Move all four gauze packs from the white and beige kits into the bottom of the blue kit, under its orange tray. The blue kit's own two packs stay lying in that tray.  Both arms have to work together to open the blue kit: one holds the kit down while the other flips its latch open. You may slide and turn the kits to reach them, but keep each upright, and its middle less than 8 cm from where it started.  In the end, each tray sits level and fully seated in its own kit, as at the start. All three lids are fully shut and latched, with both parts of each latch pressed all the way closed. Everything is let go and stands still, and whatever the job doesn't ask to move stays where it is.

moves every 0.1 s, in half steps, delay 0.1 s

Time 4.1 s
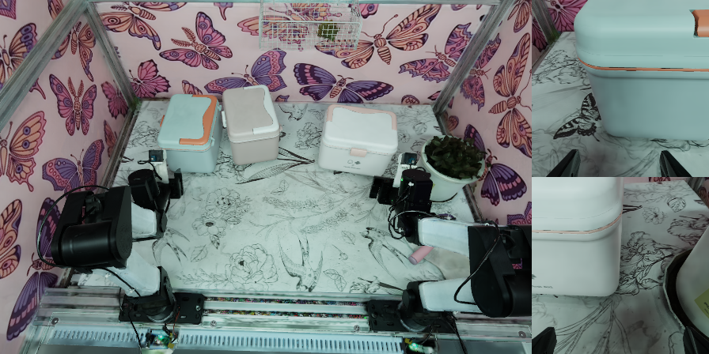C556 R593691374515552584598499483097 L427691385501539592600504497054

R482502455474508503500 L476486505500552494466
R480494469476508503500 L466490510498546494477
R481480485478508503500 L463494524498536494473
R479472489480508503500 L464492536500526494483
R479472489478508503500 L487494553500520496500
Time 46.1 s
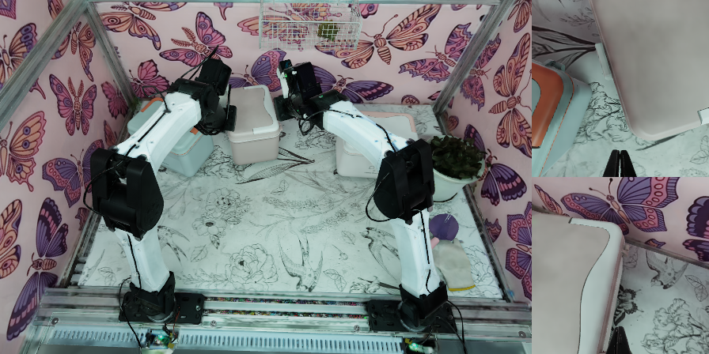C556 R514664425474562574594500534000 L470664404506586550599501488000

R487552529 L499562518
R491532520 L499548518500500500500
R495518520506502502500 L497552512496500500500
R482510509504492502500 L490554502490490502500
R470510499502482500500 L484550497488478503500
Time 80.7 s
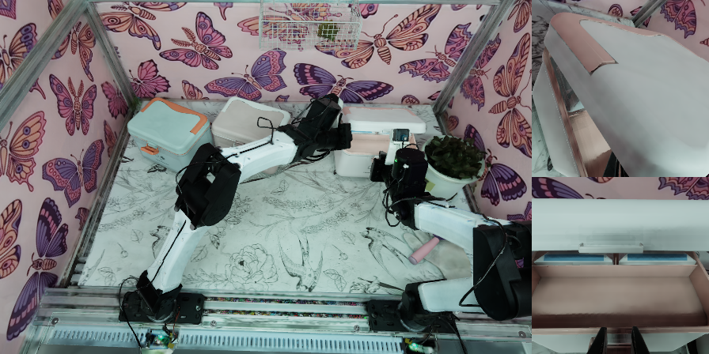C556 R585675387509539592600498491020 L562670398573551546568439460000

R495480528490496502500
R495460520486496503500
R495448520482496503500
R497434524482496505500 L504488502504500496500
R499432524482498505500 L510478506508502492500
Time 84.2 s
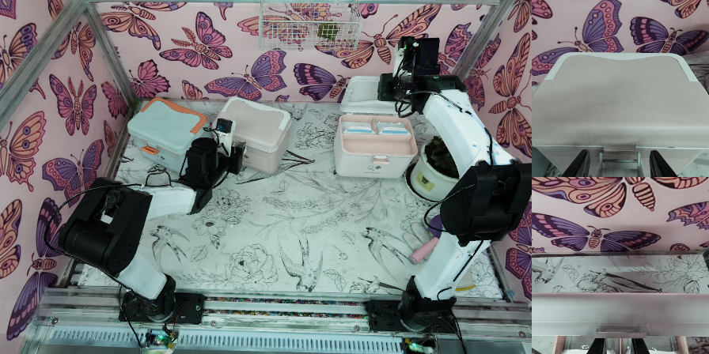C556 R586644419506562578600499493020 L481670396536529589593500462044

L500506498
L500504500
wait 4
R494496468504502506500 L502494510506500498500
R489492436507504512500 L507486518512502495500
R450502420507500524500 L509490526514502493500
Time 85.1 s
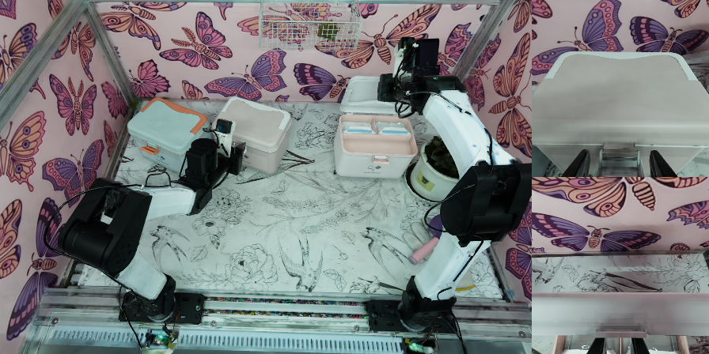C556 R586645417506563578600500492020 L481670396537528589592500462044

R414490424512496533500 L510500532512502495500
R373494446514490541494 L509506528510502496496
R352514455510486546494 L507500522512502495500
R348530461506486550493 L507496516512502495500
R348532459507488552500 L504502510508500498500
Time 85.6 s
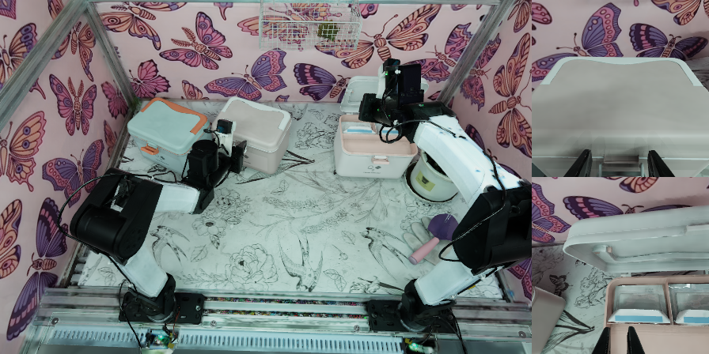C556 R567650404491562578598519497014 L481671399538523590592499461041

R350522459509488552495 L502514504
R350510459511488554500 L500524500
R352508459511488552500 L500532500
R356516457508488550500 L502532502496500502500
R372526458504488542494 L502524506
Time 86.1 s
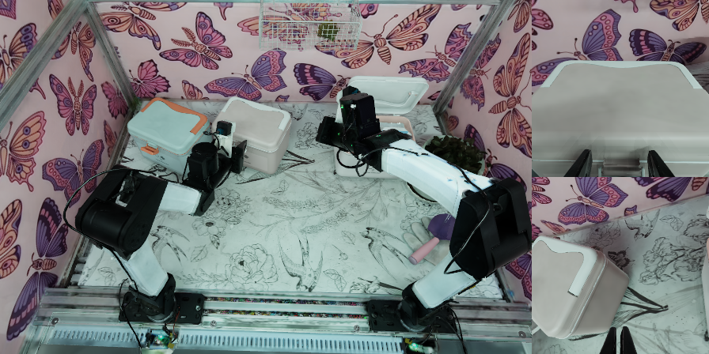C556 R536661396466557575589545506007 L482672399538520590592499461041

R388538461500488534494 L504516508
R418542470497492524500 L504514508
R439538475495494516500 L504514508
R467522484498496510500 L504514508
R484510491500498506500 L504512508
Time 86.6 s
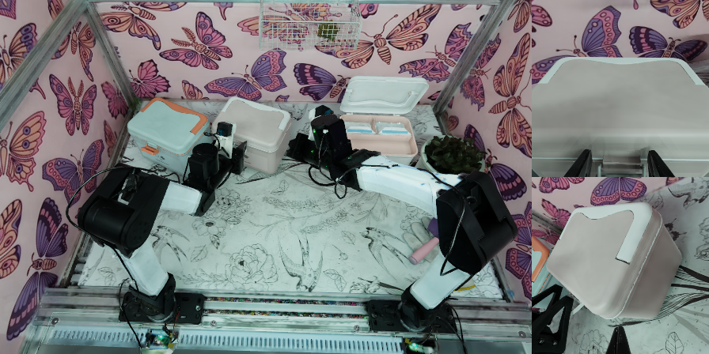C556 R517668389452552571580559510000 L482673399538521590592499461041

R494508492 L504508508
R496510490 L502500506
R496512490 L502496504
R496512490
R498512490
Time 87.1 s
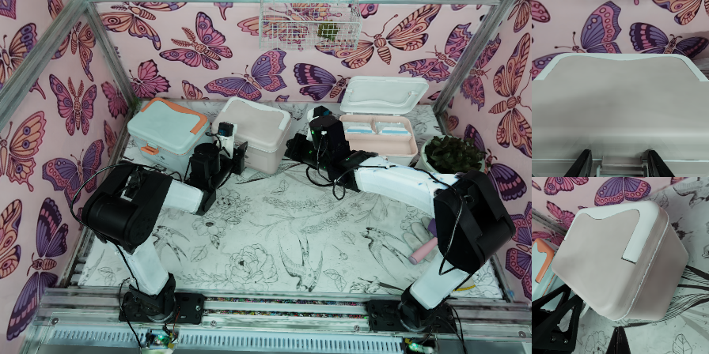C556 R516668389451550571578561511000 L482675400538522590592500461041

R498508492
R500502496
hold
R500496500
hold
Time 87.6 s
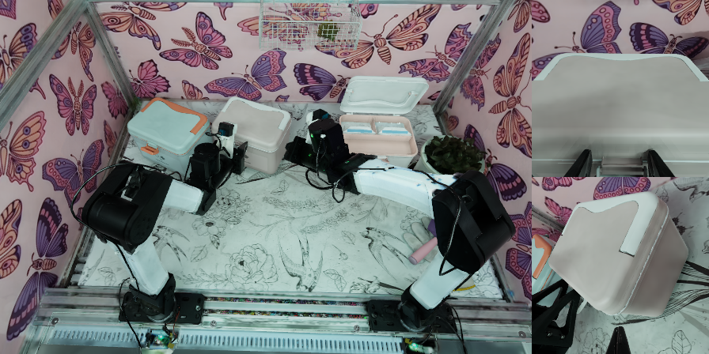C556 R516669388451551571579561511000 L482675400538522590592500461041

hold
L500500500500500500460
L500498500500500500460
L500498500500500500471
L500500500500500500471
L500500500500500500470
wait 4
L498514494484500507490
L495530488469500514490
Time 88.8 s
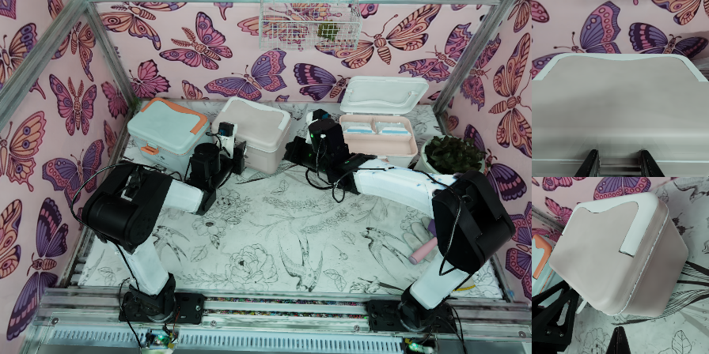C556 R516669388451551571579561511000 L482675400538522590592499461030

L493520488463500516490
L493516482459500518490
L493512482459500518490
L493510480457500518490
L491510480457500518490
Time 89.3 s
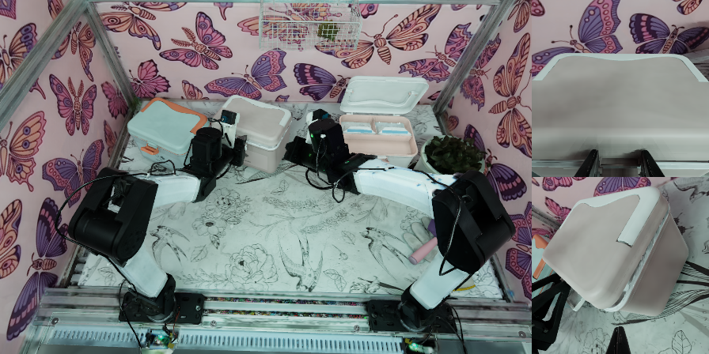C556 R516669388451551571579561511000 L483670402537534586592500461030

L491508480457500518490
L491506478457500518490
L491504478455500520490
L491498480457500518490
L493494486461500518490
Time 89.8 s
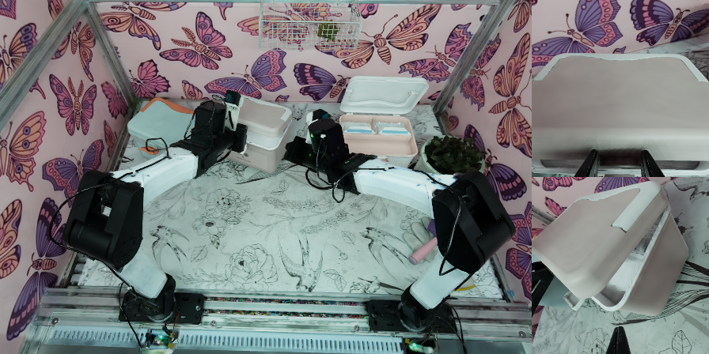C556 R516669388451551571579561511000 L484662404534551579592500461030

L498488500469498514490
L502480508477498511490
L500484508484498507490
L500486506492498504490
L498492502
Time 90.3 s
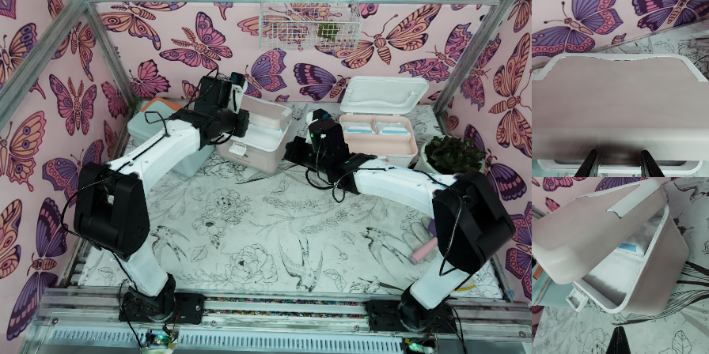C556 R516669388451550571578561511000 L485657406531564571592500461030

L498494500
L498496500
L498496500
L498496500
L498496500
L498496500
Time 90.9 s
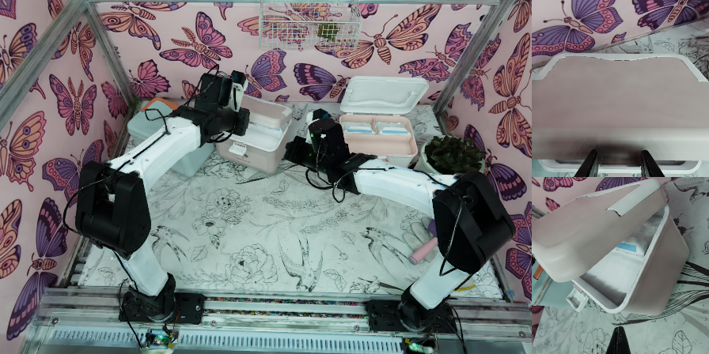C556 R516669388451550571578561511000 L485657406530564570592500461030

L498496500
hold
hold
hold
hold
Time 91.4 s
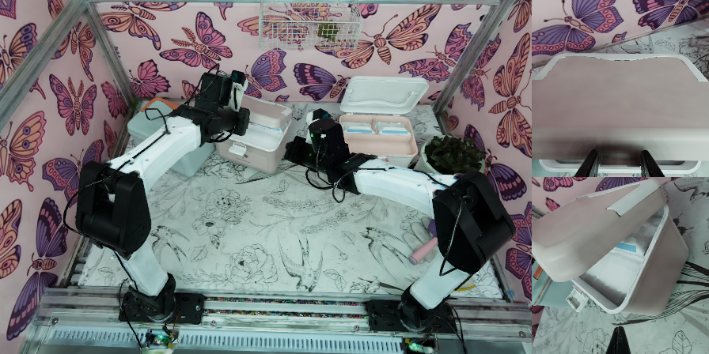C556 R516669388451550571578561511000 L485656406530565570592500461030

R487504519
R472508537
R459506558
R449510571
R461512554
R474512537
R485512521
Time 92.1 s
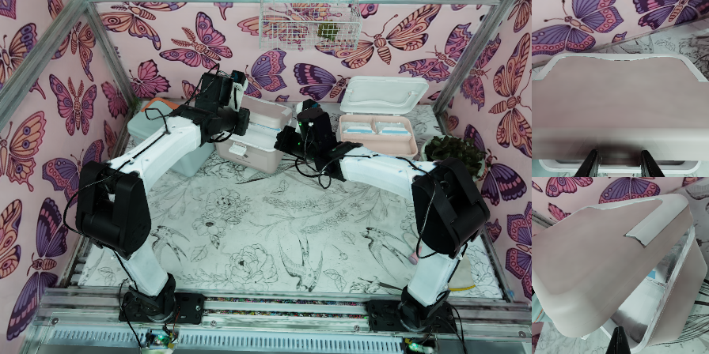C556 R509668397450549571578562512000 L485656406530565570592500461030

R491512516
R493514512 L498498500500500500514
R493516512
R493516512
R493512514 L504502496498502498489
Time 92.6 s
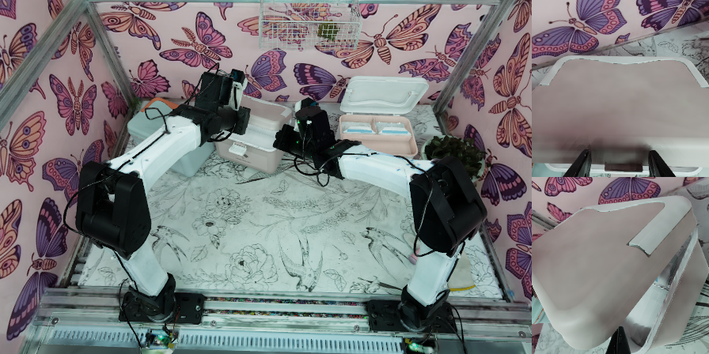C556 R509669398451550571578561511000 L484656407528564571593501463042

R493506512 L506506494498504498489
R494496510 L506506494498504498493
R496488508 L504506496
R496488506 L504506496
R498492504 L504506496
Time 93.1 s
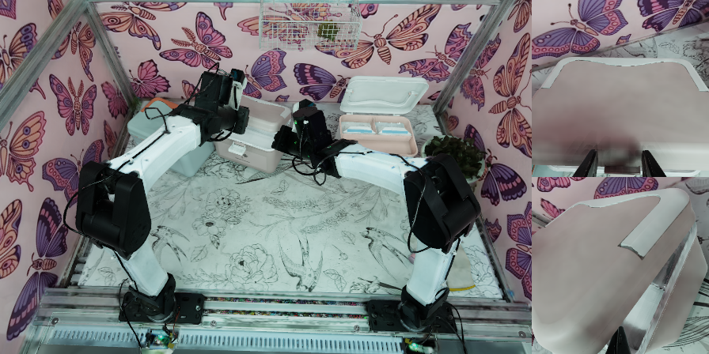C556 R508671399451552570579560510000 L484655407528564571593501463032

R498494502 L504506496498502498510
R498496502 L502504496498502500510
R498496502 L500486496506500496506
R498496502 L498470494514500493500
R498496502 L493468486522500491500
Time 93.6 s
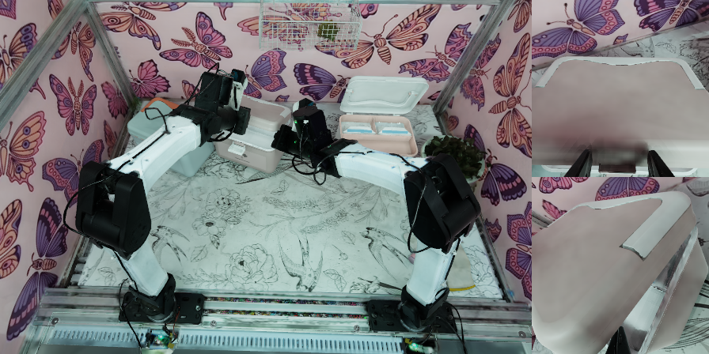C556 R508670399451551570579561511000 L484656407529564571592500461041

L491464480529500487500
L489482475533500486500
L491500472533500486500
L493510482533500486500
L496508494535500484500
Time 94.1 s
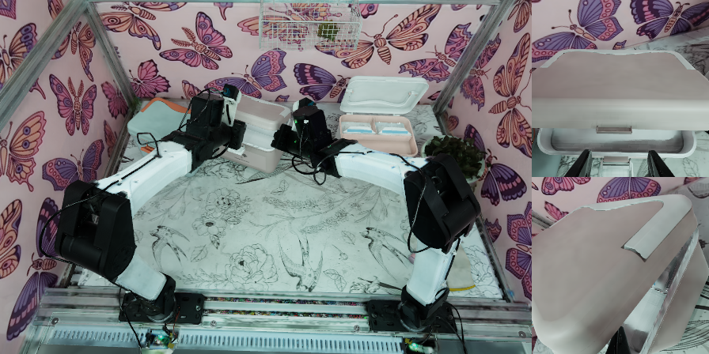C556 R508670399451551571578561511000 L482659399533554577592500461041

L500500504537498484500
L502496506539500484500
L500508506531498486479
L498528504522498491479
L500518508514498493488
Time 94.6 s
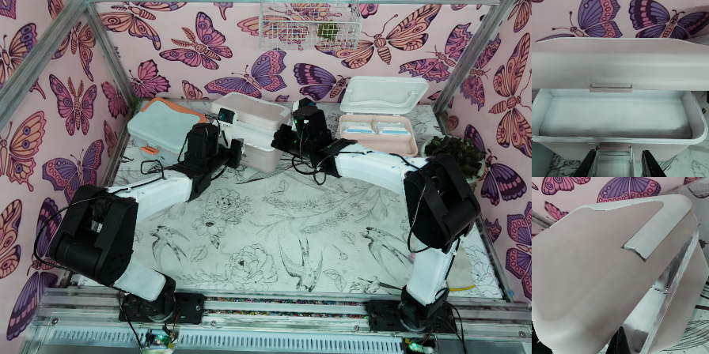C556 R508670399451551571578561511000 L481668396536541584592500461027

L502510510508498496500
L502494510508500498500
L502492508506500498500
L500500506
L500504504
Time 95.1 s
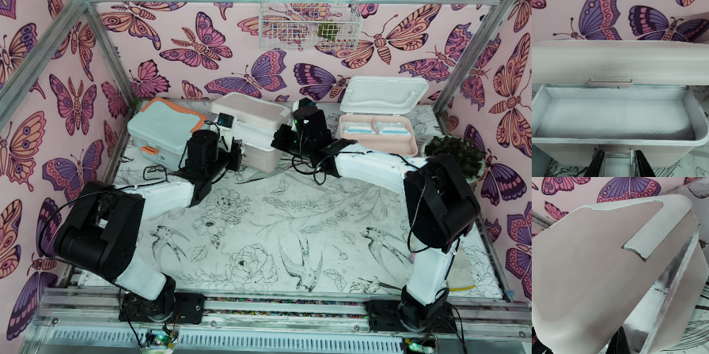C556 R508670399451551571578561511000 L481669396537537586592500461021

L500506504
L500508502
L498506502
hold
hold
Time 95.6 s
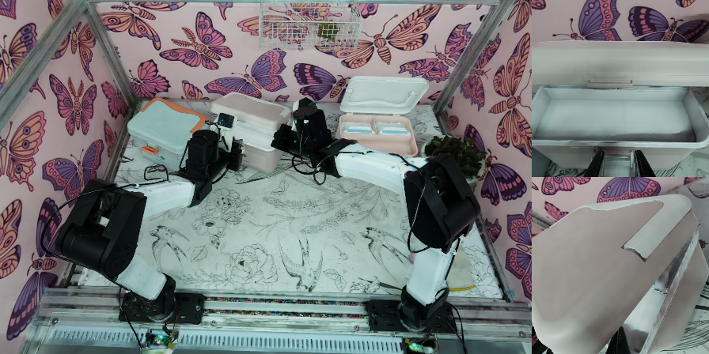C556 R508670399451551571578561511000 L481670397537536586592500461021

hold
L501502524502500500500
L502502548504502498500
L511512560500502500500
L519506559498502500500
L520490535494502502500
L511486515486502505500
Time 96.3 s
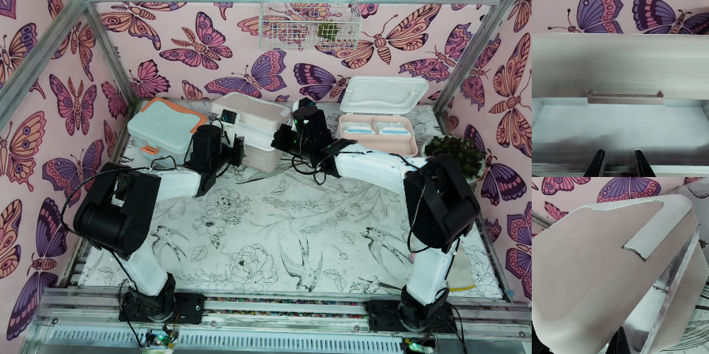C556 R508670399451551571578561511000 L482675405537539585592500460021

L508468508482502507500
L508452510482502509500
L511436513482500509500
L511430511482500509500
L511434511480500509500
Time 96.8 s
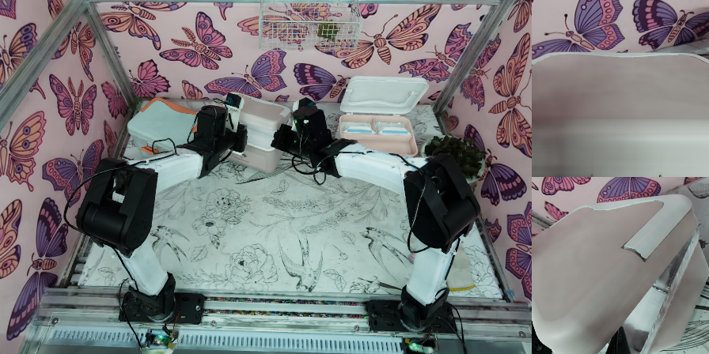C556 R508670399451550571578561511000 L484667410536546581592499460021

R502504498 L509440516480500509500
R502510496 L511450519478500509500
R502510496498500500500 L513466523477500511500
R509508488 L517476525475500511500
R515506479 L519476527477500511500
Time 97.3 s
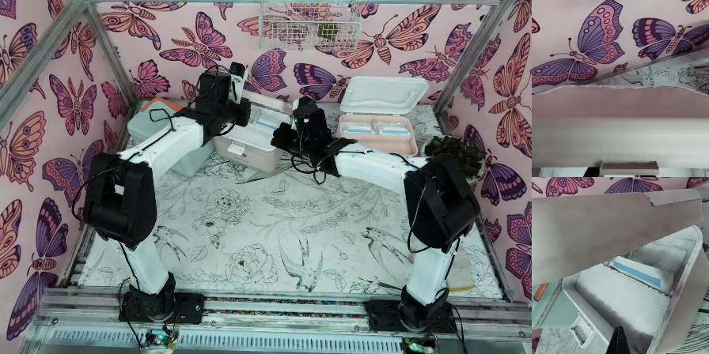C556 R507668400450549572578562512000 L487653417534552578592499460021

R528508461 L519476529479500511500
R541500444 L519476527481500511500
R547480438500500500500 L519482523484500509500
R545464440 L517486519486500509500
R543462444 L515494511488500507500
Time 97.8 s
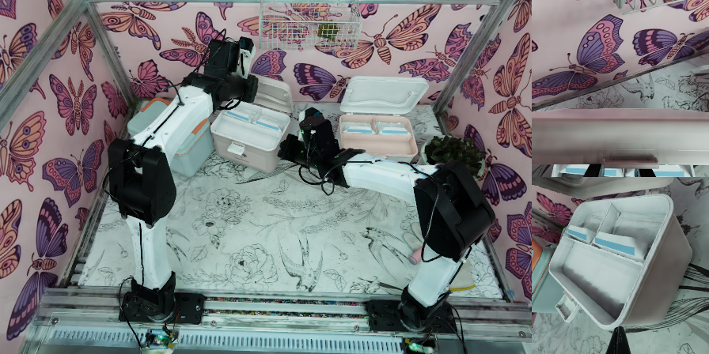C556 R513672392451552570579560510000 L491645427533558574592499460021

R545472440 L514494509490500506500
R541476446 L512498501492500504500
R538476452 L510498500492500504500
R530482462 L508500496494500504500
R526492469498500500500 L508500498
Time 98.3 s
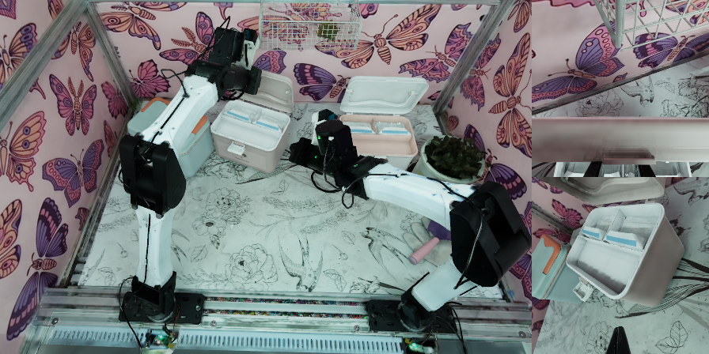C556 R518664384450549572578562512000 L493643431533560573591499460021

R521504475 L506502494
R517510481 L506502494
R511506485 L506502494
R511504487 L506500494
R511504487 L506500494
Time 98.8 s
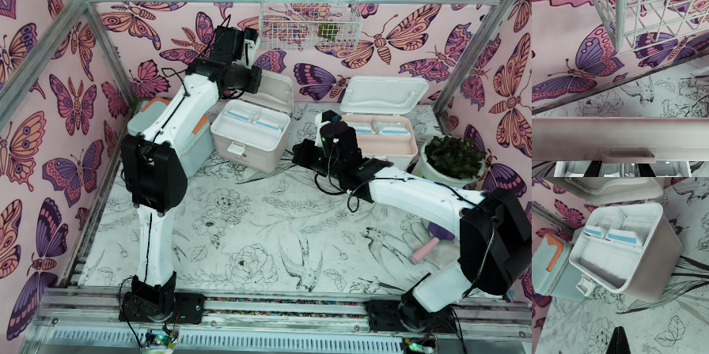C556 R520663382450549571578562513000 L493643431532561572591499459021

R513504487 L506500494
R511504489 L502502496
R506502494
R504502498
R502504500
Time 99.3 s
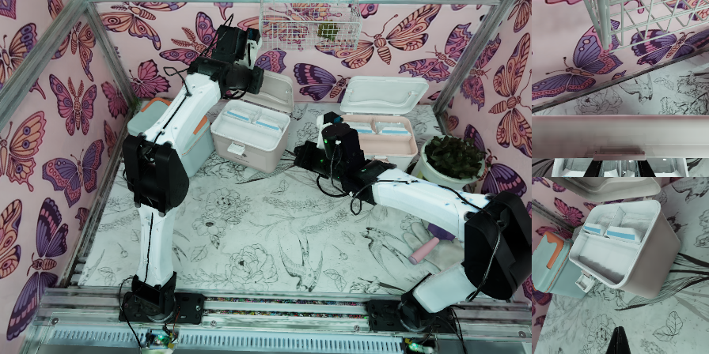C556 R521664380450549571578562513000 L494643430532562571591500459021

hold
hold
hold
L489490471506502498500
L477484439510504496500
L449478402512506495500
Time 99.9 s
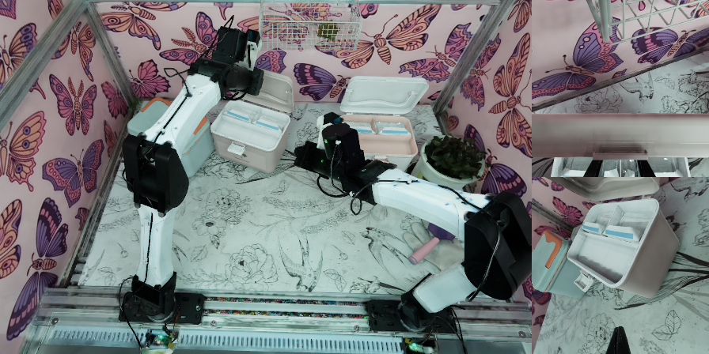C556 R521664380450550571578561512000 L493647429531564570591500459021

L431438391522508491500
L419408398531510486500
L409412406533510484500
L408438414533514484500
L412464416529518487500
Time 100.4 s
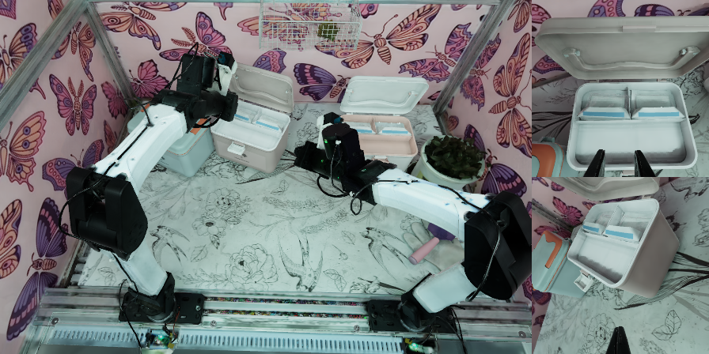C556 R521664380450550571578561512000 L477644407534560572591500458021

L410486422529520489500
L410496426531522488500
L406504430533522488500
L407506432536522490500
L405504443538520492500
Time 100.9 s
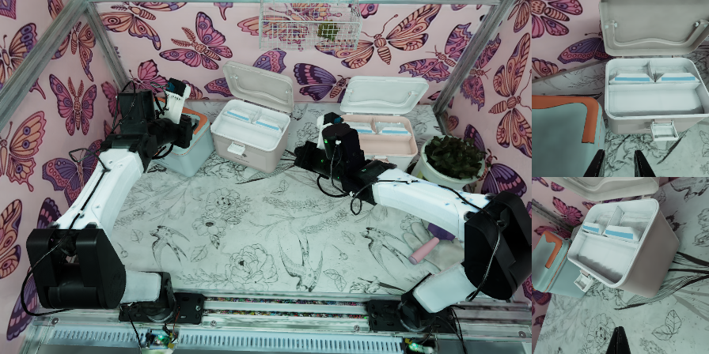C556 R521664380450550571578562512000 L452648392539550578590499456021

L407504446540520494500
L404510467540518498507
L403516483538516500507
L402536511530512499517
L401558531522508495514
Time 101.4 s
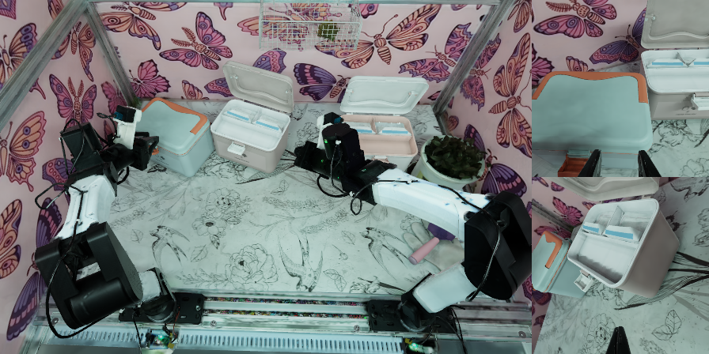C556 R521664380450550571578562512000 L425655387539536585591502458029

L436560537516508495512
L466546538516506499506
L511526529514510501500
L537522522510512500500
L541514510506512498500
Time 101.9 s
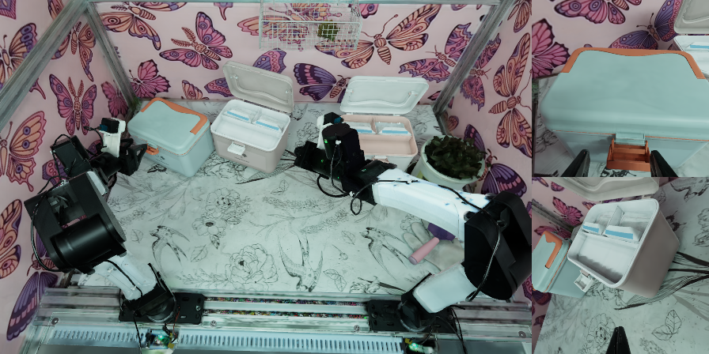C556 R521664380450550571578562512000 L413669394540532586591500458044

L528510499504508496500
L512504493504504496500
L510502492
L511504489
L511504487500502494500
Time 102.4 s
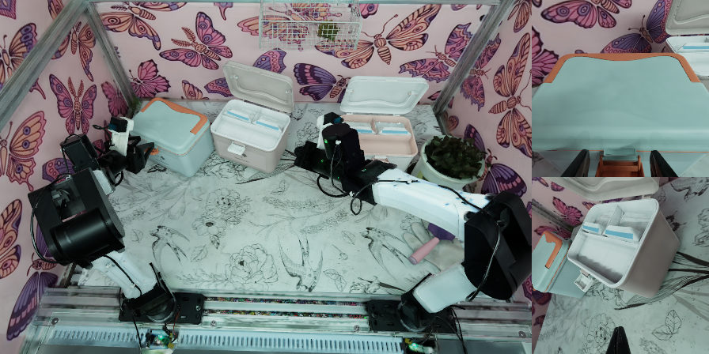C556 R521664380450550571578562512000 L416670396542530585589502455044

L511502489500502494500
L508496494
L504490498
L502490498
L502492498
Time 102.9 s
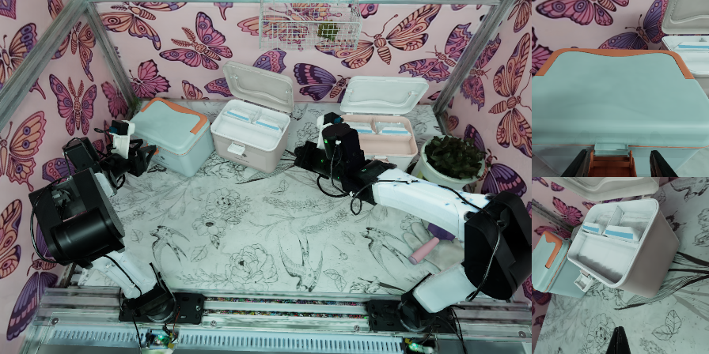C556 R521664380450550571578562512000 L417672395544530585589499454044

L500494500
L500494500
L500494500
L500496500
hold
hold
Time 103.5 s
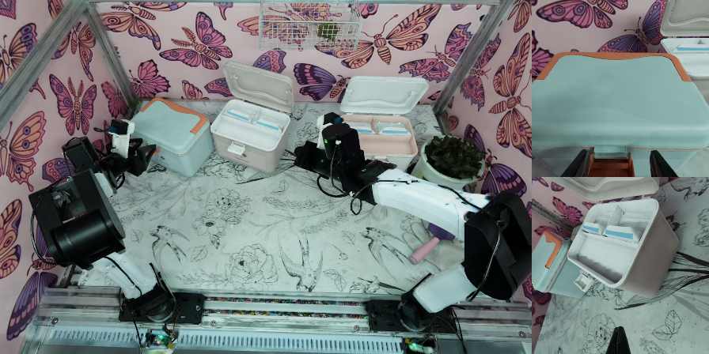C556 R521664380450550571578562512000 L418671395544529585589499454044

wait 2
R452496508504496504500 L497494512506500500500
R407492519508490508500 L495486526514500497500
R367496525510486509500 L498492532516500497495
R351492525513484511500 L500506534512502493495
R355488527515486511500 L503520522506504494500
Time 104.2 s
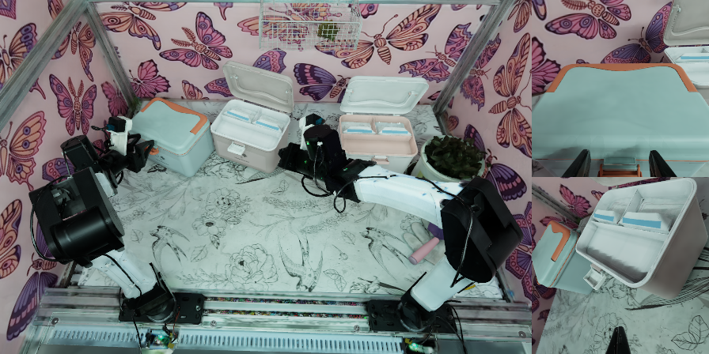C556 R507667381444549567576563518000 L417668398543524587589502455042

R359484529515486511500 L502524510504504494500
R359488529513486511500 L498526502
R359494527510484509500 L494532496500500496500
R357498523510484509500 L496534498
R357502519510484508500 L496534500494498496500
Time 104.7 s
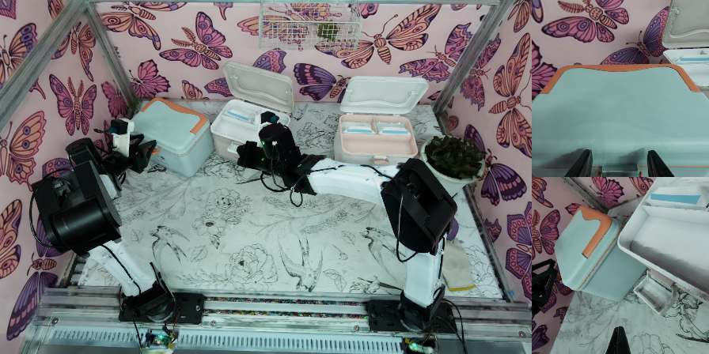C556 R479669386434542563570565529000 L417671399545520587588502453040

R369500516510484508500 L496528506496498496500
R383498514510486508500 L498524508
R412498510508488506500 L500522508
R434500507506492504500 L500522506
R460504500504494500500 L498522506494498498500
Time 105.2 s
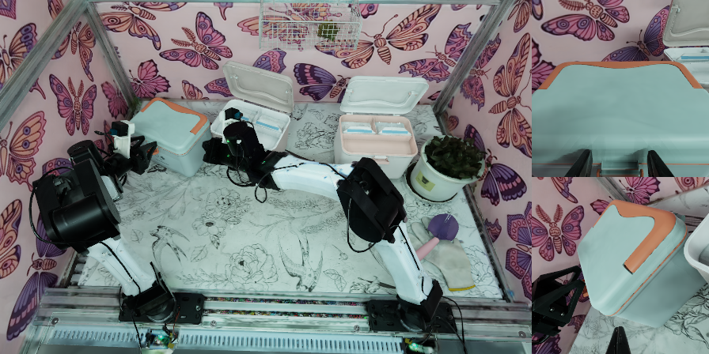C556 R456669390427534560563568538000 L417672399545519587589501454040

R476506497502494498500 L498522506494500498500
R484510493500496496500 L498524506494498498500
R486510495 L498524506494498498500
R486510495 L498524506494498498500
R486510495 L498518504
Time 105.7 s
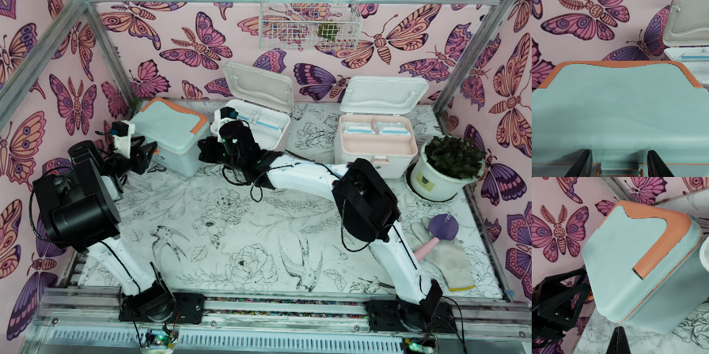C556 R454668391426533559562568539000 L417673399545520587589500454040

R488510495 L496508504
R492510494 L498506502
R496506498 L498504502
hold
hold
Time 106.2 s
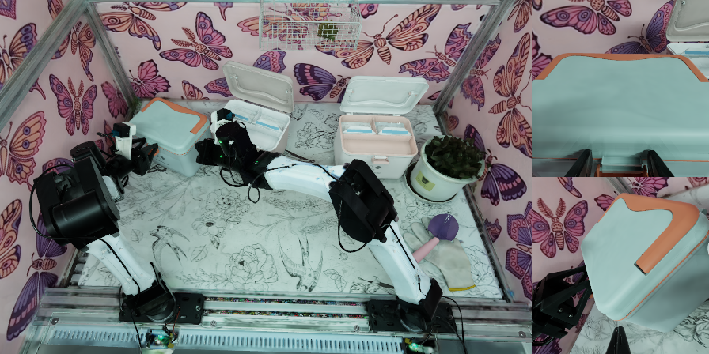C556 R452670390426534558563567540000 L417675400545521587589499455040

hold
hold
L500498500500502500460
L500498500500502500460
L500498500500502500471
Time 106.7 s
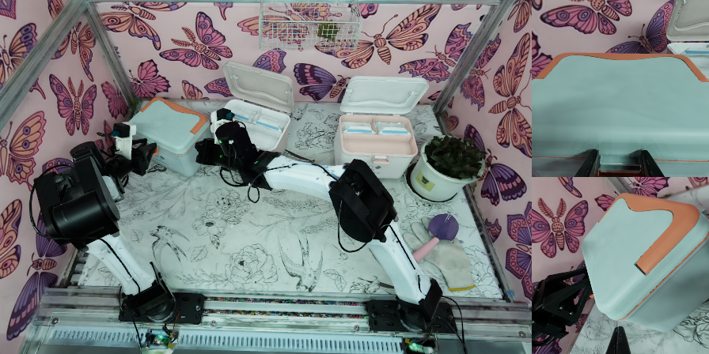C556 R452670390426534558562567540000 L417675400545521587589499455030

L500498500500502500471
L500498500500500500471
hold
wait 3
L502506494486500501490
L503516488472500501490
